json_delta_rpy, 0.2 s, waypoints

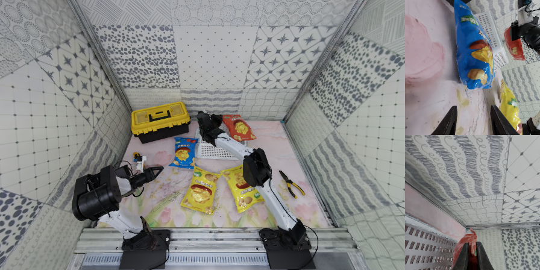R 592 -51 188, 83 -53 -17, 5 -24 97, 8. L 313 293 59, 61 -75 -25, -22 -47 86, 43. Camera -41 61 799, 63 0 -78, 0 -100 0

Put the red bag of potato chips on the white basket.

{"right": {"position": {"x": -3.6, "y": 2.4, "z": -22.3}, "rotation": {"roll": -2.3, "pitch": 1.2, "yaw": -1.3}, "grip": 0.05}, "left": {"position": {"x": -0.2, "y": -0.1, "z": -0.2}, "rotation": {"roll": 0.2, "pitch": -0.4, "yaw": -0.1}, "grip": 0.47}}
